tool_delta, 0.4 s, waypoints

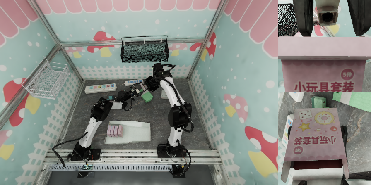R 35 682 566, -51 80 31, 54 58 -61, 35. L 11 739 618, 85 -36 37, 52 62 -59, 65. Camera 922, -2 80 60, 100 2 0

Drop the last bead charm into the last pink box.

R503494486504512499499 L500500500500500500496
